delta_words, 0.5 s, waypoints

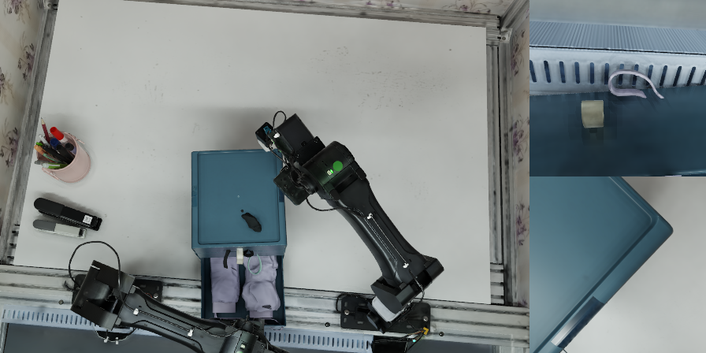R 59 1175 312, -17 97 20, 71 -2 70, 3. L -57 1358 30, -2 98 21, -100 -2 1, 62. Camera 1455, 0 97 26, 100 0 0

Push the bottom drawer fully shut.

R left 45 up 2 away 17 tipnear 3 cw 18 tipleft 7 close 1 L right 11 down 53 near 10 tipaway 9 ccw 3 tipright 1 close 6
